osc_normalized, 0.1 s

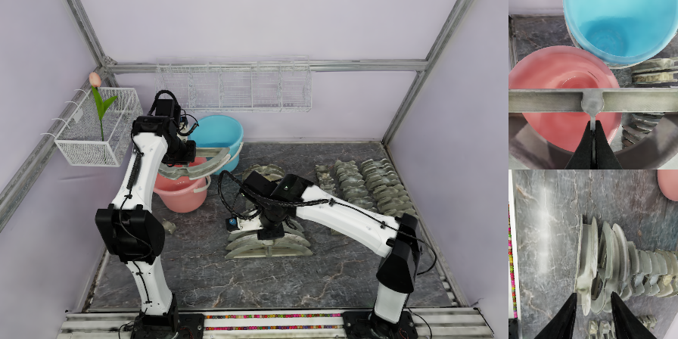R 224 33 168, 13 21 -97, 97 16 17, 43. L 437 272 240, 40 -7 -91, -6 -100 5, 5. Camera -122 62 864, 64 -1 -77, -1 -100 0

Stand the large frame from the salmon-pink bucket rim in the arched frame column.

[-0.016, 0.021, 0.028, -0.019, -0.069, 0.053, -0.06, -0.085, -0.029, 0.011, -0.037, 0.039, 0.025, 1.00]
